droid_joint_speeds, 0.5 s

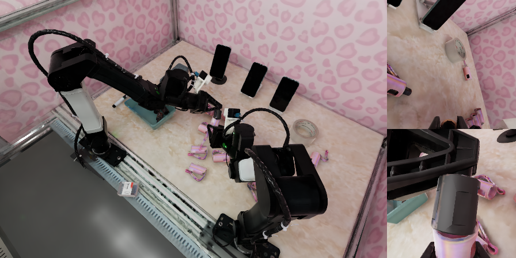R joints 35 89 19 51 -22 18, 268 -39 89, 49 82 -30, 70 -58 -41, 31. L joints -41 92 40 32 13 -54, 319 -21 146, 55 -77 -32, -26 -51 82, 13. Camera -169 -224 733, 49 31 -81, 53 -84 0

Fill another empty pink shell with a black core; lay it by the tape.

[0.00, 0.00, 0.00, 0.00, 0.00, 0.00, 1.00, 0.02, 0.04, -0.04, 0.08, 0.04, 0.22, 1.00]
